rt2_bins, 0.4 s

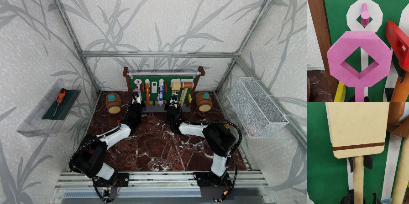R 453 -89 224, 97 -25 -1, -25 -97 -1, 25. L 435 162 255, 99 6 -10, 6 -100 0, 7. Camera -116 67 883, 64 -1 -77, -1 -100 1

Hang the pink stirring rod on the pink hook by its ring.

0 128 128 128 128 128 128 183 136 128 127 129 126 128 255
